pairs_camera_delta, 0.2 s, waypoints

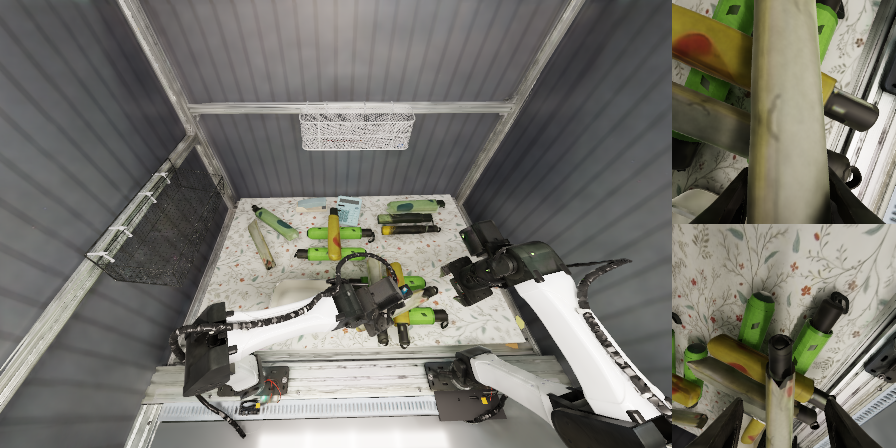R 318 173 603, -9 45 89, 38 84 -39, 57. L 129 262 631, 45 40 80, 39 71 -58, 47. Camera 795, -1 -63 -77

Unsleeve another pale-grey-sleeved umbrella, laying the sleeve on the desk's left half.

R: position x=+3 y=+2 z=-3 rotation rx=+0.2 ry=+1.9 rz=+1.8 grip=+1 | L: position x=+7 y=-11 z=-25 rotation rx=+2.0 ry=+4.9 rz=-1.2 grip=-43
